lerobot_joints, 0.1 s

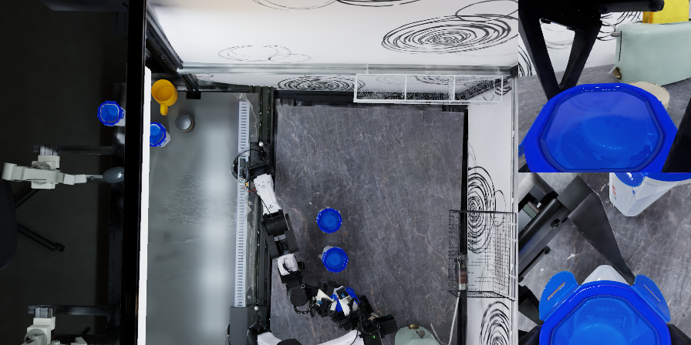R joints 16 110 98 -84 -20 -107, 312 -159 151, -19 30 -93, 86 51 0, 85. L joints -72 132 71 53 -59 -4, 297 -158 113, 97 -24 -9, -24 -97 -4, 88. Camera 23 256 2016, -1 2 -100, 100 2 -1
{"right_j1.pos": 15.7, "right_j2.pos": 110.1, "right_j3.pos": 98.4, "right_j4.pos": -84.3, "right_j5.pos": -19.6, "right_j6.pos": -106.6, "right_grip.pos": 90, "left_j1.pos": -72.0, "left_j2.pos": 131.6, "left_j3.pos": 71.0, "left_j4.pos": 53.3, "left_j5.pos": -58.6, "left_j6.pos": -3.8, "left_grip.pos": 93}

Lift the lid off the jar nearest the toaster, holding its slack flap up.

{"right_j1.pos": 15.8, "right_j2.pos": 110.3, "right_j3.pos": 98.1, "right_j4.pos": -84.2, "right_j5.pos": -18.9, "right_j6.pos": -107.0, "right_grip.pos": 84, "left_j1.pos": -72.2, "left_j2.pos": 131.3, "left_j3.pos": 71.0, "left_j4.pos": 54.4, "left_j5.pos": -58.9, "left_j6.pos": -3.9, "left_grip.pos": 93}
